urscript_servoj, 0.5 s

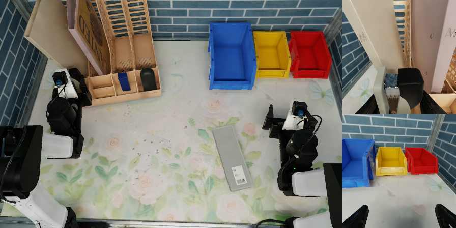R joints 0 91 12 69 9 -3, 365 -330 109, 97 -15 -18, -14 -99 8, 88. L joints 2 104 31 69 -9 0, 450 345 138, 98 19 -9, 19 -98 0, 52. Camera -26 -11 837, 45 5 -89, 3 -100 -4
servoj([-0.0070, 1.5841, 0.2071, 1.1999, 0.1561, -0.0450]) # right
rq_move(0) # right
servoj([0.0331, 1.8211, 0.5381, 1.2017, -0.1534, -0.0084]) # left
rq_move(106) # left

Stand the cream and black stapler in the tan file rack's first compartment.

servoj([0.0339, 1.8655, 0.5142, 1.2265, -0.1530, -0.0065]) # left
rq_move(138) # left
